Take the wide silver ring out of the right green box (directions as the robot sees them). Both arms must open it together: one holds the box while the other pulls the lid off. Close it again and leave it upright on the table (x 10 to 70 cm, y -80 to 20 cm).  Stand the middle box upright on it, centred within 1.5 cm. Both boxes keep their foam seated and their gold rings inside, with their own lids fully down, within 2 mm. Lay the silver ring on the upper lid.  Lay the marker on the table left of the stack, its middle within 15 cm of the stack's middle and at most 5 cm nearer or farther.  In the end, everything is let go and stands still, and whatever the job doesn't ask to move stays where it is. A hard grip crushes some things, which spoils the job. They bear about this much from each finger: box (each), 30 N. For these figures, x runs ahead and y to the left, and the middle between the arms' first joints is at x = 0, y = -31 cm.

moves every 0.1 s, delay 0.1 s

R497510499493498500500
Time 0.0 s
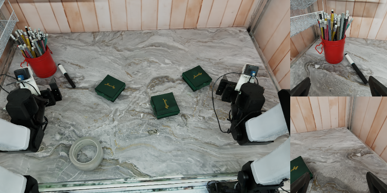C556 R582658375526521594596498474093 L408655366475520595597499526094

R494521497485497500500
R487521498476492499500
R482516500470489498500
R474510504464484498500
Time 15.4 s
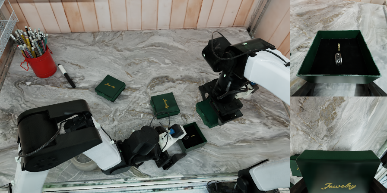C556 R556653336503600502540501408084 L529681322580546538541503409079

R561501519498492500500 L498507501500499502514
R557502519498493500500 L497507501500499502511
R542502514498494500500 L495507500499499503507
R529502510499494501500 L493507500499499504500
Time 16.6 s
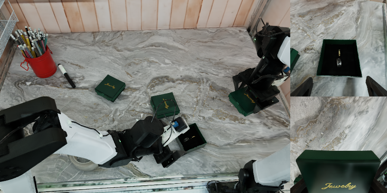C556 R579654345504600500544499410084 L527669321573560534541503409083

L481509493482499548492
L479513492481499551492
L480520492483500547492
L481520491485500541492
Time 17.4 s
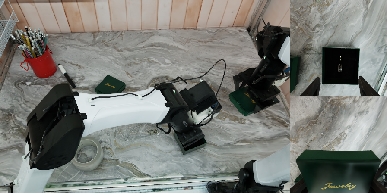C556 R579654345503600500544499410084 L533665324534593517540502408060

L487505495499500507492
L490504496500500506492
L491503496500500505492
L491503497500500505492
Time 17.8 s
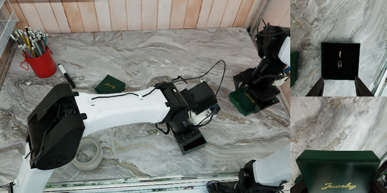C556 R579654345503600500544499410084 L531666323530594515540502408048

L493502497500500504492
L495501499500500503493
L498500500
hold
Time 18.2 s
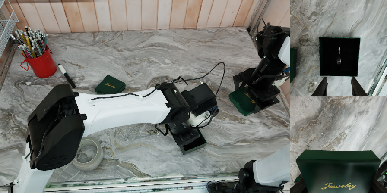C556 R579654345503600500544499410084 L529666322527595514540502408038

hold
hold
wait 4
L502500501500499500495
L503500501500498500495
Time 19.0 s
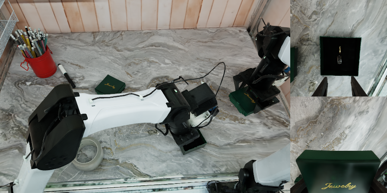C556 R579654345503600500544499410084 L529666322527595514540503408036

L507503503500496499492
L511506504500494499494
L508516503500494500500
L505523502500495500500
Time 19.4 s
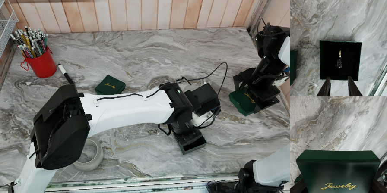C556 R579654345503600500544499410084 L531667323526595515541503409028

L501525500500496500500
L499526501
L499523501
L499520501500498500500
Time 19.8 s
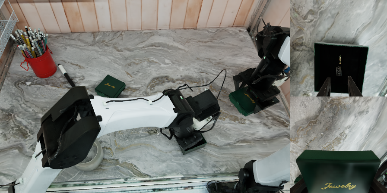C556 R579654345503600500544499410084 L532675323525596516544504410027

L501512501
L501507501
L500504501
L500503501
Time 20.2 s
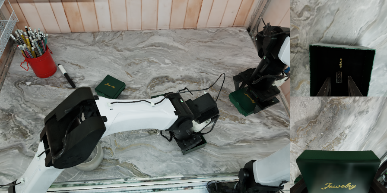C556 R579654345503600500544499410084 L532677323525596516544504410027

L500503501
L500502501
L500502501
L500503501
L500503500
L499503500
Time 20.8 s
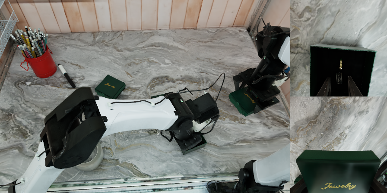C556 R579654345503600500544499410084 L533677324525595516545504411027

L498502500
L498502499
L498502499
L498501499
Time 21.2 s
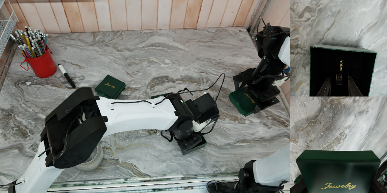C556 R579654345503600500544499410084 L533677324525595516545503411027

hold
hold
L499500500500500500495
L499500500500500500495
L499499500500500500492
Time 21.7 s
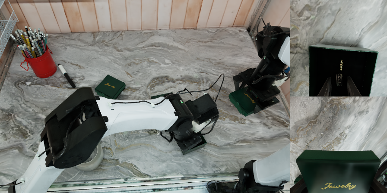C556 R579654345503600500544499410084 L533678324525595517545504411023

L499499500500500500492
L499499500500500500492
L499499500500500500493
L499499500500500500494
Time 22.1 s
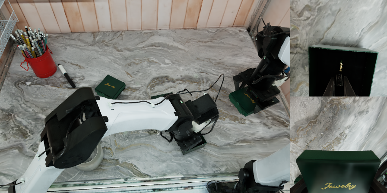C556 R579654345503600500544499410084 L533678324525595517545504411013

L499499499500500500495
L499497500500500499495
L500495500500500499495
L500491500500500498495
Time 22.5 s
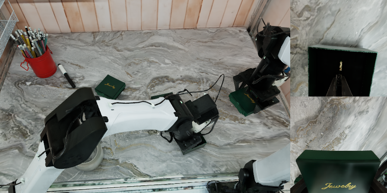C556 R579654345503600500544499410084 L533678323526595517545504411008

L501486501500500497506
L502478501501500496500
L504471502502500494500
L506464503502500493500
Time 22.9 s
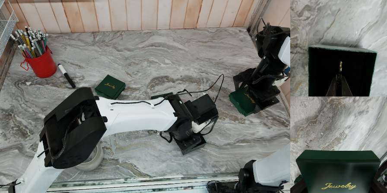C556 R579654345503600500544499410084 L532677323526595517545504411008

L508458504503500492500
R498501498 L506456503502500493500
R497503496 L505457503502500494500
R491503496500501502500 L507453503500500494500
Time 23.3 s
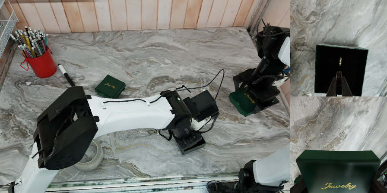C556 R579654344503600499544498410084 L532672323528594518545504411008

R486500497502502503500 L509449503499500493500
R470498492506504506500 L505456507492497490500
R454498485508504508500 L499466509485494488500
R440498478509504511500 L490474524473488484500
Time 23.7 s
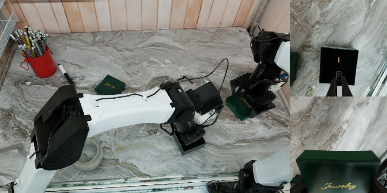C556 R572657339500600499543499410084 L533664324532594514547497412008

R435498478510506512500 L486477538465483480500
R433500478510507514500 L483476546460479476500
R433500479510508514500 L484474546457479474500
R437501481509508515500 L487477543457480473500
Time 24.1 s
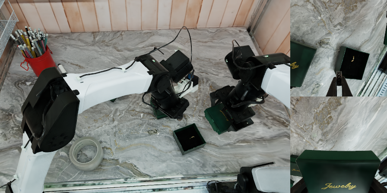C556 R552658329489599506544511411084 L523661340548588494563461434008

R440502483508507514500 L489482542457481473500
R456509489506507511500 L492493535462484477500
R468514495505506509500 L493499530468487480500
R483516501503506506500 L500501517480493484500
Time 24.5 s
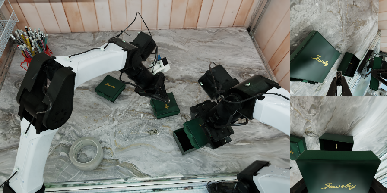C556 R538661321481598509543517411084 L516663352565573479566432467008

R491515504503504504500 L507501509489497487500
R493507505503502504500 L511498502495500490500
R494503505503501503500 L509499499497501492500
R494498505503500503500 L507499499498502494500
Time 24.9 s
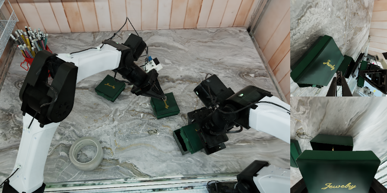C556 R537666320480597510539517409084 L515665355572565476562424480008

R494497504502500502500 L507498500498502494500
R495497503 L507496501499502495500
R495497502 L507495501499502495500
R496497502 L506494501499502495500
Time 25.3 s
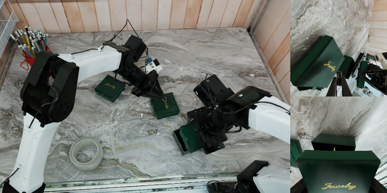C556 R536667321479597511538518409084 L515666355573564475561423481008

R497497502 L506494501499502495500
R498497502 L506494501499502495500
R498498501 L506494501499502495500
R498498501 L505494501500501495500
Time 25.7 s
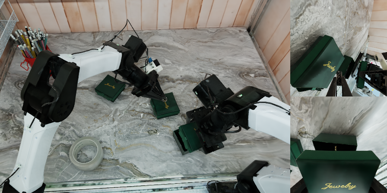C556 R536666321479597512538519409084 L516666355574563474560422481008

R498498501 L504494502501501496500
R499498501 L503495502
R499498501 L501496501
R499498501 L501498501
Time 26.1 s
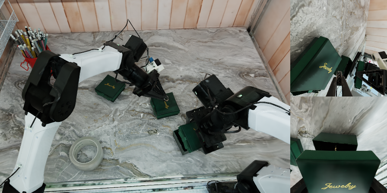C556 R535666321479597512538519410084 L517665355575561474558420481008

R499498501
hold
hold
hold
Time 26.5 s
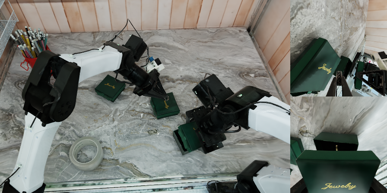C556 R535666322478597512538520410084 L517665355576560474557420480008

hold
R501499501 L500500500
R502500502500501501500 L501500500
R504500505 L501504501
R505501507501501502500 L502507501
R504506507 L501513501
R502511506 L501518500
